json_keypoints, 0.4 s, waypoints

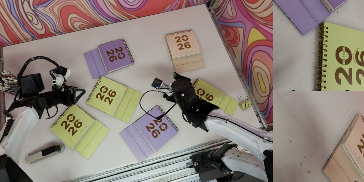R 355 -210 80, 78 -4 -62, 50 -56 66, 64. L 414 187 74, 30 -65 -70, -54 -72 44, 49. Camera 142 4 790, 28 -7 -96, -25 -97 0
{"right": {"points": [261.0, -205.5, 155.2, 333.7, -186.3, 52.7, 375.8, -233.3, 108.2]}, "left": {"points": [377.8, 265.2, 157.7, 395.5, 162.2, 89.4, 432.7, 211.7, 59.1]}}

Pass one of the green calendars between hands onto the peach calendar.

{"right": {"points": [224.9, -181.8, 155.6, 323.2, -153.5, 80.4, 351.8, -184.4, 152.0]}, "left": {"points": [372.7, 263.3, 169.3, 388.8, 158.8, 102.9, 427.9, 207.1, 72.4]}}
